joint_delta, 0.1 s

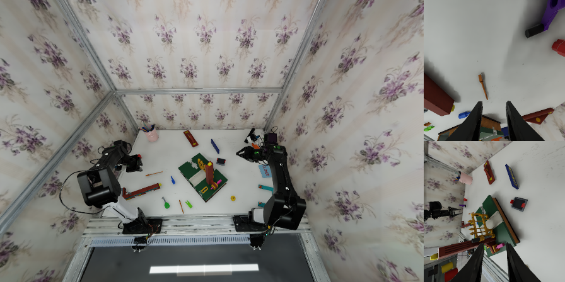R joints -12 79 73 -60 -47 4, 312 -242 238, 42 67 -61, 10 -70 -71, 30. L joints 21 100 73 -57 13 -80, 324 390 88, 19 -17 -97, 97 19 16, 33. Camera -128 -71 883, 65 -1 -76, -2 -100 0

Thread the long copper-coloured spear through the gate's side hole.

R498497503515491502501 L509532523426497457501
